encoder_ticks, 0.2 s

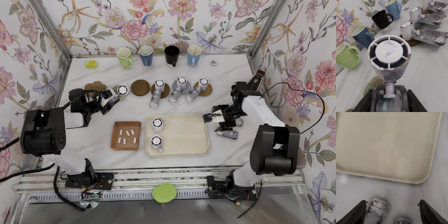R joints 1 91 61 -57 -24 -107, 279 -233 84, 5 41 -91, 94 28 17, 73. L joints 10 95 31 35 48 48, 383 255 94, 72 -61 -32, -69 -60 -41, 42. Camera -137 -41 878, 50 3 -87, 7 -100 0
2057,3081,2743,1400,1776,826,73,2167,3125,2397,2445,2591,2593,42

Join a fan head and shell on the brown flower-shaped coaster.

1978,3131,2781,1377,1712,792,74,2222,3171,2444,2407,2595,2540,0
